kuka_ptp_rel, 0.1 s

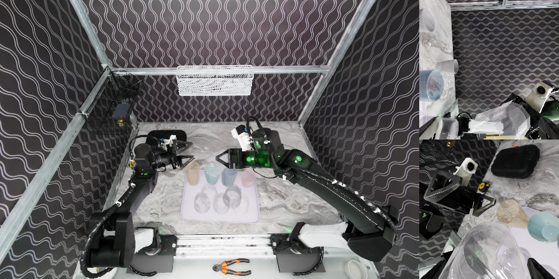R joints 47 74 80 -38 -14 37, 235 3 337, 38 77 -51, 45 -64 -63, 70. L joints -2 71 36 36 69 -91, 303 141 284, 34 -94 0, 0 0 100, 94. Camera -123 58 881, 63 0 -77, -1 -100 -1

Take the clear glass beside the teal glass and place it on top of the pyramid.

R: PTP_REL {A1 2.85, A2 1.76, A3 3.24, A4 -3.86, A5 3.53, A6 -1.00}
R: GRIP(66.0)
L: GRIP(94.0)
